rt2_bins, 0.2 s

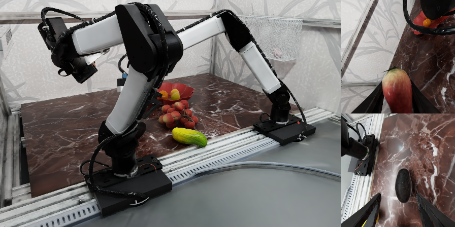R 200 173 84, -31 55 -78, 95 11 -30, 71. L 316 307 237, 81 -44 -39, -56 -39 -73, 47. Camera -539 472 445, 79 -45 -41, -50 -87 0

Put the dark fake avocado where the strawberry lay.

0 128 128 128 128 128 129 59 128 128 128 128 127 128 138
